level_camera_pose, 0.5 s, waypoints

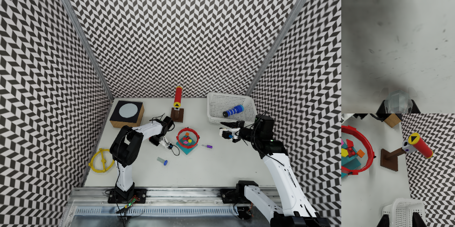R 268 610 396, -65 42 64, 9 -79 61, 27. L -109 857 443, -30 93 19, -49 2 -87, 23. Camera 881, 0 79 62, 100 0 0
R567653349435542564509421561027 L473714361470593519451502413023

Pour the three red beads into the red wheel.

R567653349436542564509421561027 L472716361470594518451501413000
